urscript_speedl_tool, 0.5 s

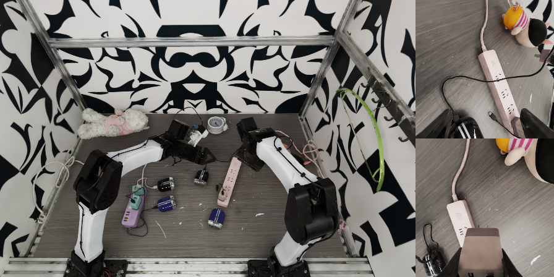R 169 749 486, 12 94 31, 79 10 -60, 40. L 0 789 533, 77 63 15, 58 -57 -59, 76. Camera 891, 0 78 63, 100 0 0

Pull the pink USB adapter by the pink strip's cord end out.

speedl(in_tool([0.036, 0.010, 0.038, 0.17, 0.57, -0.34]), a=5) # right
rq_move(255) # right
speedl(in_tool([-0.020, -0.017, -0.035, 0.44, 0.31, -0.05]), a=5) # left
rq_move(54) # left
